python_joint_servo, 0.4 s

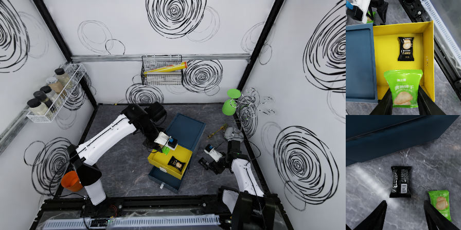R joints -15 57 29 -46 -24 -55, 197 -287 61, 35 32 -88, 68 -73 1, 64. L joints -49 102 114 -88 20 70, 193 -4 264, -11 -39 -91, -86 50 -11, 39. Camera -158 -36 884, 67 -3 -74, -3 -100 1
right.servo_j([-0.259, 0.992, 0.504, -0.794, -0.416, -0.955])
right.gripper.move(0.064)
left.servo_j([-0.863, 1.788, 1.991, -1.538, 0.345, 1.221])
left.gripper.move(0.039)

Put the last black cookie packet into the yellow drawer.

right.servo_j([-0.267, 0.993, 0.484, -0.780, -0.448, -0.963])
left.gripper.move(0.037)
